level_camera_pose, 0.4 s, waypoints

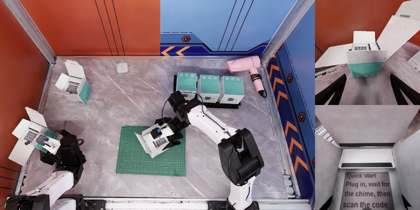R -1 868 262, -63 71 -32, -50 -5 87, 81. L -458 860 250, -82 31 49, 49 -6 87, 93. Camera 950, -1 90 44, 100 1 0
R500717315437571468450495587081 L385715313418531549549494587093

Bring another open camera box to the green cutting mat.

R500721315439571465450500587094 L385715313418530549549494587094
